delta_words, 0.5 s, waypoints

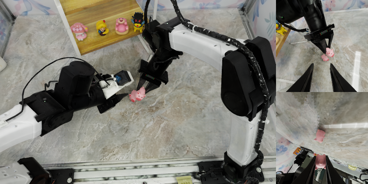R 13 616 319, -45 82 -35, 89 38 -25, 22. L -54 551 287, 65 58 50, 41 28 -87, 45. Camera 701, 0 89 45, 100 0 0

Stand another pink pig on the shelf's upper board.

R left 11 up 24 away 11 tipnear 7 cw 27 tipleft 2 close 4 L right 0 open 1
